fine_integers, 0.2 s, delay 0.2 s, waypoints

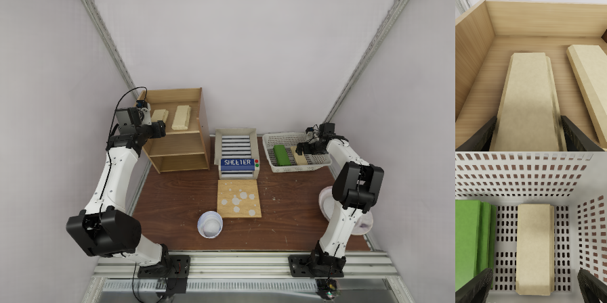R 535 -404 106, 52 2 -86, 4 -100 0, 90. L 490 369 342, 88 5 -47, 6 -100 1, 71. Camera -42 39 795, 64 1 -77, 0 -100 -1
53471,-40367,10626,-30139,-620,-8389,8975,48982,36868,34187,-26656,-866,-16091,7063

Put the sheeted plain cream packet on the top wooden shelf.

53379,-40374,10550,-30096,-657,-8296,9020,50982,37068,34387,-26264,-809,-16630,6410
